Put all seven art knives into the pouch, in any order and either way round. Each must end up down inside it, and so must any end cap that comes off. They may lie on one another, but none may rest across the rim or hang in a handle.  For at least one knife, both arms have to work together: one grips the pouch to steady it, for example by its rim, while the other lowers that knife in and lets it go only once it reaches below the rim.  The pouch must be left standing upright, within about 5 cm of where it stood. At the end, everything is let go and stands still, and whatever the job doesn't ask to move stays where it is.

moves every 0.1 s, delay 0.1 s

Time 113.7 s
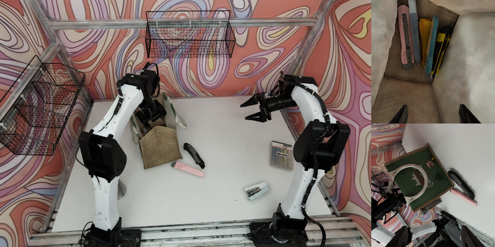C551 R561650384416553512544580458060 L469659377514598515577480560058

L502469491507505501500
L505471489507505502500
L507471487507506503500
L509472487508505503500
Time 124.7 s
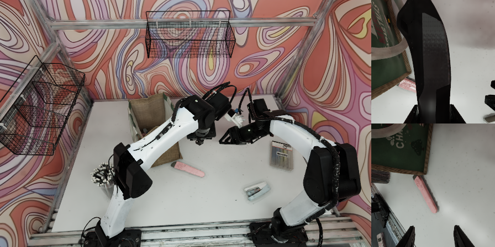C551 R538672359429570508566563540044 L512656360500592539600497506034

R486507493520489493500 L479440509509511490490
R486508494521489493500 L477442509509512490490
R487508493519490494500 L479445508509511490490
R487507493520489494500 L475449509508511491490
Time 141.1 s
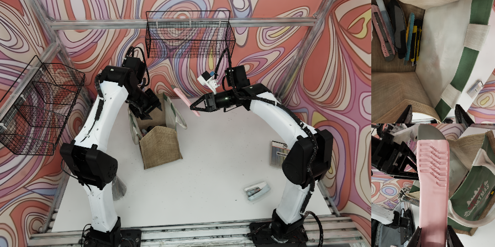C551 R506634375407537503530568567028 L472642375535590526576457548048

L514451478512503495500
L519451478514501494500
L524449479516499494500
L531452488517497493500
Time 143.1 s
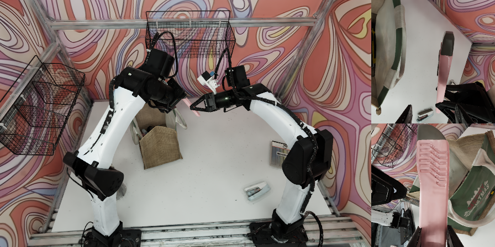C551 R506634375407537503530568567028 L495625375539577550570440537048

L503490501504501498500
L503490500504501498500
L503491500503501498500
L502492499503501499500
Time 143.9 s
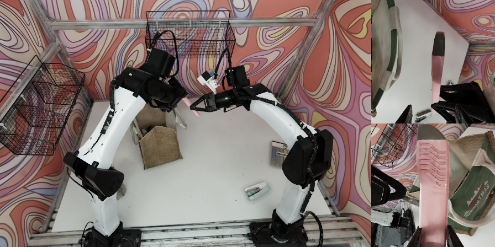C551 R506634375407537503530568567028 L496624376540575552570438535048

L499495498
L499495498
L499496498
L499496499
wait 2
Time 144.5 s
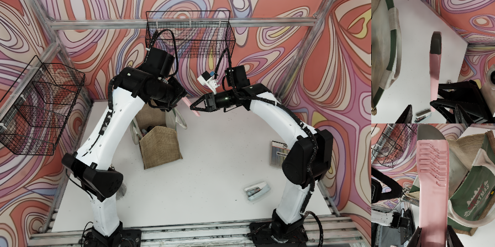C551 R506634375407537503530568567028 L496622375541574553570437534048

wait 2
L500502500
L500502500
L500503500
L500503500
L500503500
L500503500
L505511506
L511519513
L515526518
L518530522
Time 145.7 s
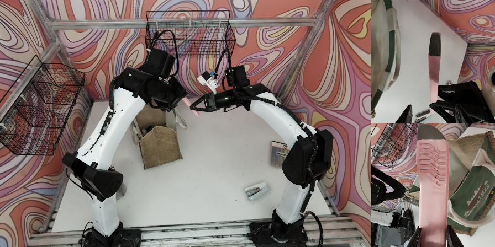C551 R506634375407537503530568567028 L497623376541574553570437534048

L518531524
L517531523
L512523517
L508516511
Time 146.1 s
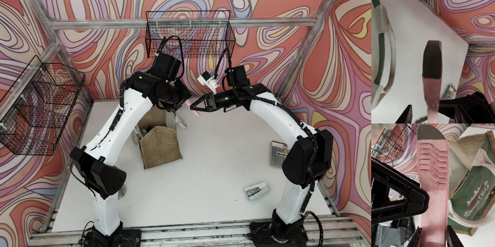C551 R506634375407537503530568567028 L501630381541574553571437533048

L505511508
L504511506
L504512505
L504513505
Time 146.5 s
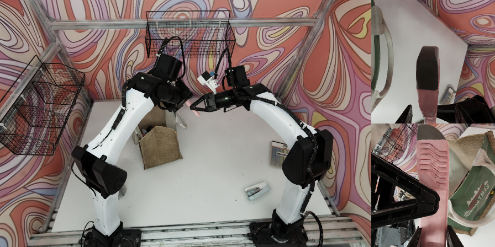C551 R506634375407537503530568567028 L501630382541573554570436532048

L503512504497499500493
L502510503497499500493
L501506502498499500486
L500501500499500499486
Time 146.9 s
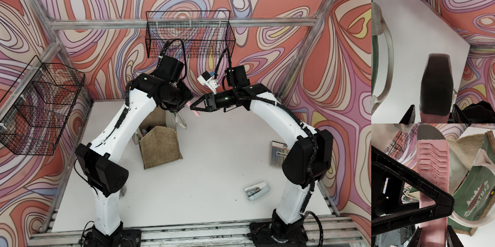C551 R506634375407537503530568567028 L502634384541575553570438534037

L500498499500500499486
L500498499500500499486
L499498499500500499486
L499498499500500500488
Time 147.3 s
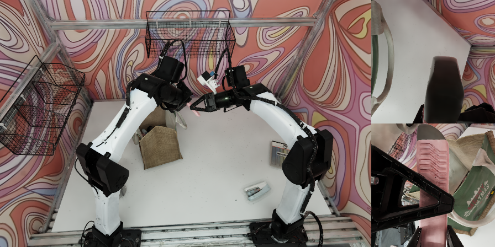C551 R506634375407537503530568567028 L503634384541574553570437535015

L499499498500500500490
L498499498500500501491
L497499499500500501492
L497499499500500501495
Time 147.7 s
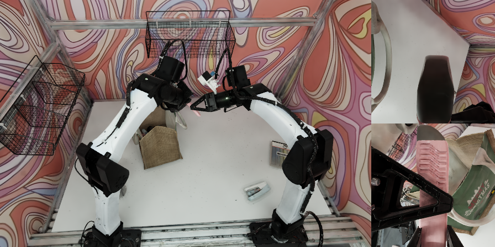C551 R506634375407537503530569566028 L503634384542574553570437534012

L497499499500500501495
R499500500502499500518 L498499498
R499500501502500500518 L498499498
R500500501501500500513 L498498499
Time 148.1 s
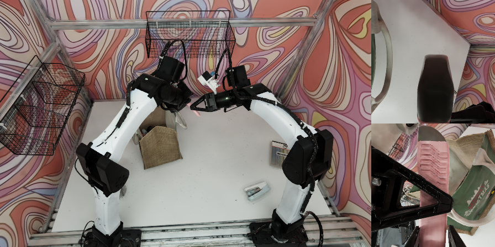C551 R506634375407537503529568567038 L503634383541575552570438534012

L500496501
L501495502
L501495502
R514496499 L501495502
R528490498 L501495502
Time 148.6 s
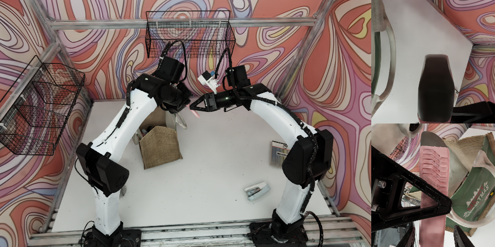C551 R506634375407537503529567568044 L502635383540576551571439535011

R526490497 L502495501
R532487492 L501495502
R534486486498498501500 L501495501
R533485483498498501500 L501496501
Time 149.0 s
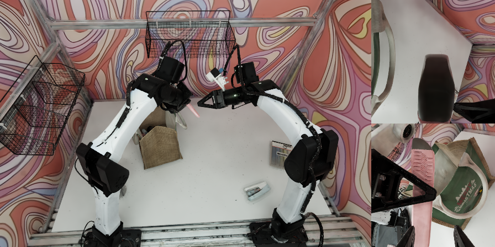C551 R514632378408538506532566568044 L502634383541576551571438535011

R538489481499501502516 L494494500502502501490
R539495477499504502516 L485492499502503503490
R539500474499505503508 L481490497503504505490
R526499479498503503500 L468486495503506508490
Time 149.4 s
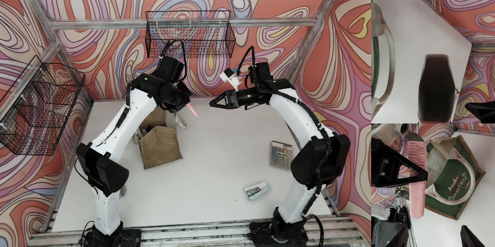C551 R529632375409539512537566565060 L500634384540575552573439532011

R511497486 L460484492503509511490
R501496490499498503500 L461485491503509511490
R499497489499497503500 L458490489502511513490
R499497489499497503500 L458495488501512515490
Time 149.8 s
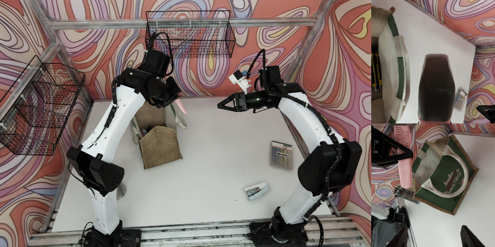C551 R532632375409539514538566565060 L490628384536576555579444525011

R498497489498497502500 L463498489500512514490
R499497490498498502500 L464502490500512514490
R499497492 L468504489499512514490
R500497495 L471505489499511514490
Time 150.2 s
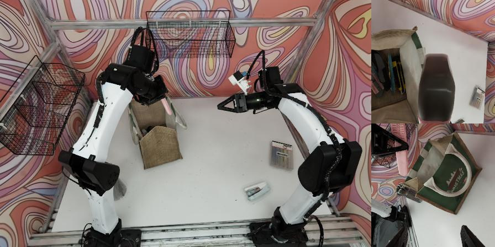C551 R532632373408537512536567565060 L478627383530579554588455516011

R500499497 L478505490498509510490
L482505492498508509490
L484505493498506508490
L484505494498505508490
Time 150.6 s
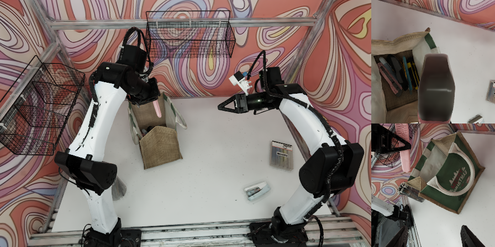C551 R532631372408537512535568565060 L471628382526581552593465508011

L486506495497504507490
L486506496497504506490
L487507497497503506490
L487511498496503506490
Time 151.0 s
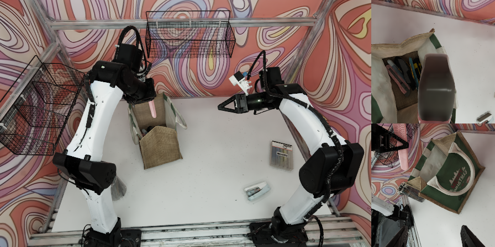C551 R532631372408537511535568565060 L468627382524582551595470504011

L489512498496502506490
L491511498496501504490
L494511498496501503490
L496511498496500502490
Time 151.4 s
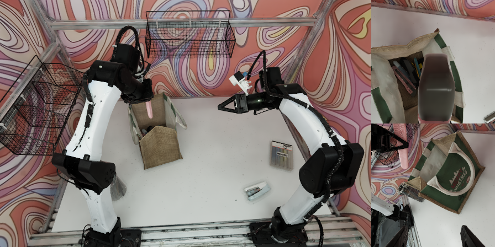C551 R532631372408537511535568565060 L466627382522583551597474501011

L496510498495500502490
L496511497495499501490
L497510497495499501490
L497511499496499501490
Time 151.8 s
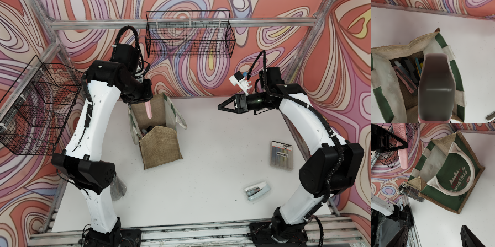C551 R532631372408537511535568565060 L465627381522583551597475501011

L499510499496499501490
L499509500497500501490
L500506501
L500505501
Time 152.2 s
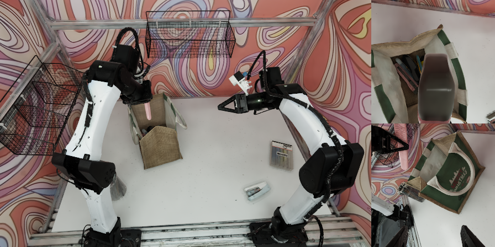C551 R532631372408537511535568565060 L464629381521585549597475502011

L500504501
L500502501
hold
hold
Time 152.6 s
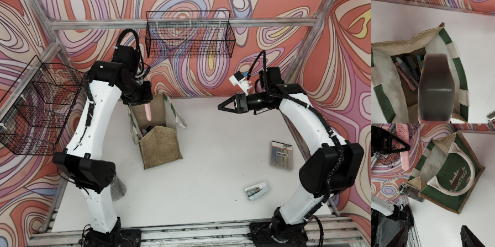C551 R532631372408537511535568565060 L464630381521585548597476502011

hold
L500498500
L500498500
L500498500
L501498500
L501498500
hold
L501511505499501502490
L501524509497503504490
L502538513495505507490
L503546515494506508490
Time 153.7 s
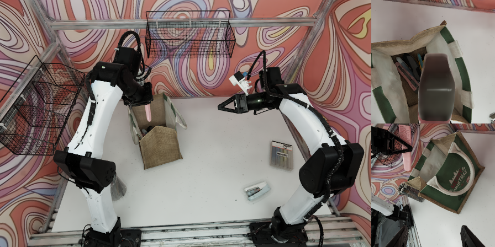C551 R532631372408537512535568565060 L464635382519587545598478501011

L503538514496505507490
L505537512496505506490
L507537510497506506490
L507532508497505505490
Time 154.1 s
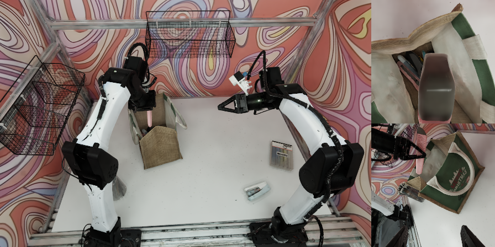C551 R532631372408537512535568565060 L464646385516591538599484498011

L509539506495505506490
L512541504495505506490
L510533501496504504490
L510535499494504504490
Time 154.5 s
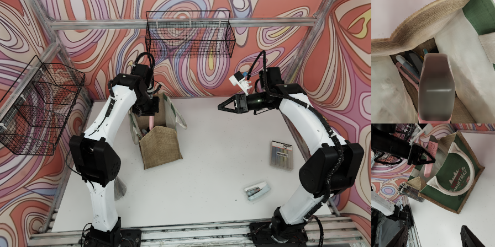C551 R532631372408537512535568565060 L466659386512594531599489494011

L509536498494504504490
L509542495492504504490
L509547491490505504490
L506546490490504503490
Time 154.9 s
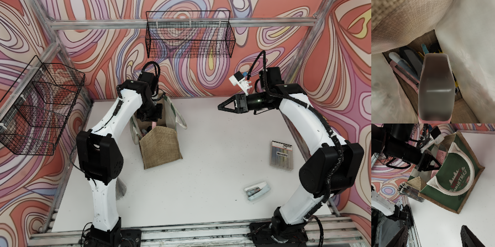C551 R532631372408537512535568565060 L467670385510597524599492492011

L503544490490504502490
L502543488489503501490
L501543487488503501490
L501544485486502501490
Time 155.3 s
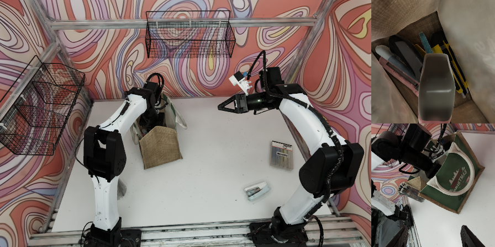C551 R532631372408537512535568565060 L467680383508598516599493490011

L501544483485501502490
L500539483486500502490
L499534482486500502490
L500522485490500501490
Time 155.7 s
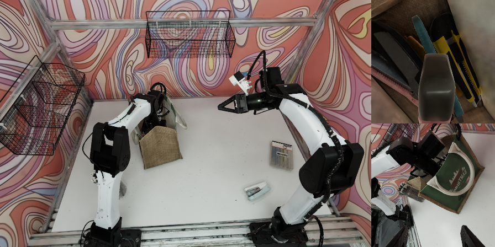C551 R532631372408537512535568565060 L467692381506600505599494489011

L501515487492500500490
L500510488493500500490
L501510488493500500490
L501510488493500500515
